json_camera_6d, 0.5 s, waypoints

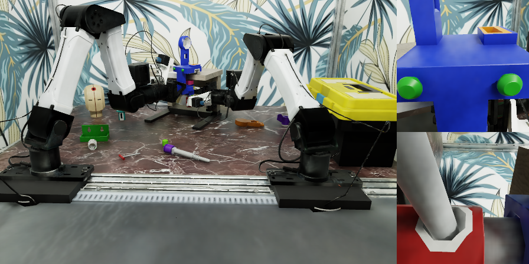R -24 -142 1202, -89 -13 45, -3 -94 -34, 18. L -62 -158 1098, 65 -28 70, 76 23 -61, 26. Camera 354, 0 -95 -32
{"right": {"position": [-0.024, -0.142, 1.202], "rotation": [-0.464, 0.311, -0.829, -0.030, -0.942, -0.336], "gripper": 0.018}, "left": {"position": [-0.062, -0.158, 1.098], "rotation": [-0.007, -0.930, -0.367, 0.757, 0.235, -0.610], "gripper": 0.026}}

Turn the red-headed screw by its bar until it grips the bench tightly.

{"right": {"position": [-0.030, -0.134, 1.184], "rotation": [-0.416, 0.303, -0.857, -0.035, -0.948, -0.318], "gripper": 0.016}, "left": {"position": [-0.067, -0.160, 1.097], "rotation": [-0.025, -0.938, -0.345, 0.638, 0.251, -0.728], "gripper": 0.000}}
